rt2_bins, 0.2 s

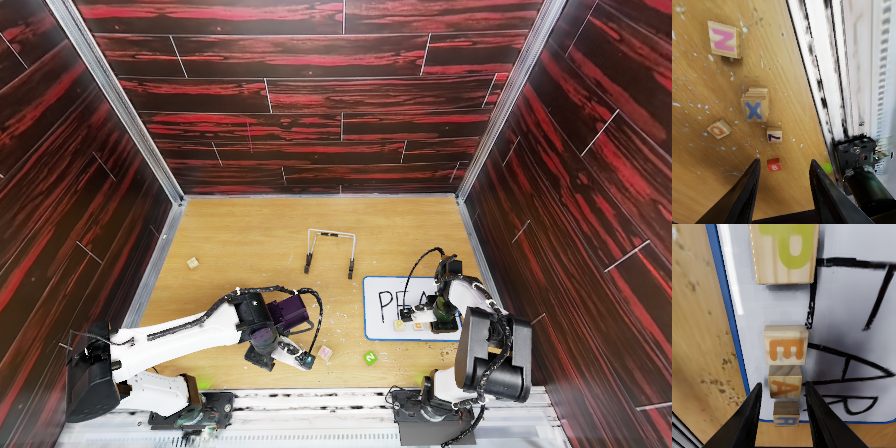R 207 -355 25, -1 -1 -100, 100 1 -1, 44. L 107 99 116, -1 2 -100, -92 38 2, 47. Camera -102 -57 908, 61 -1 -79, -1 -100 0

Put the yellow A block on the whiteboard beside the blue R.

0 127 128 136 128 129 126 137 128 128 128 128 128 128 126
